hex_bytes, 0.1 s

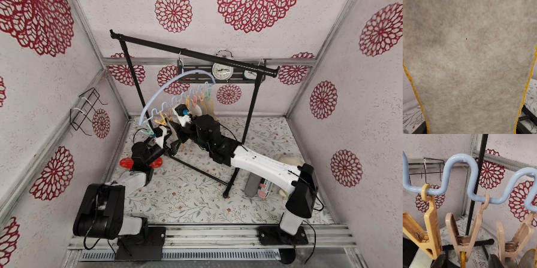R -103 472 464, -72 8 69, 68 -14 72, 38. L -118 604 490, 70 -7 71, 71 -1 -70, 64. Camera 865, 0 77 64, 100 0 0

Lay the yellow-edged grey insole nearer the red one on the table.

8157F88458008178009A78008008008008008005B5
